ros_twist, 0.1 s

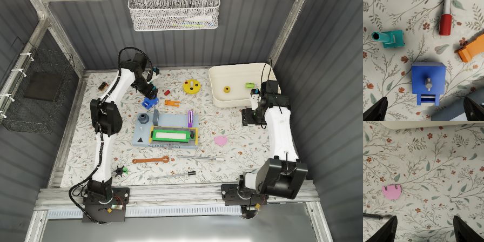R 264 -346 176, 30 0 -95, 0 -100 0, 73. L 505 135 90, 21 -15 -97, -65 -76 -2, 92. Camera -182 -48 959, 50 1 -86, -3 -100 -3

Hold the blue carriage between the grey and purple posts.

right_twist: {linear: {x: 0.000, y: 0.000, z: 0.000}, angular: {x: 0.00, y: 0.00, z: 0.00}}
right_gripper: {position: 0.074}
left_twist: {linear: {x: 0.001, y: 0.006, z: 0.001}, angular: {x: 0.00, y: 0.00, z: 0.00}}
left_gripper: {position: 0.092}
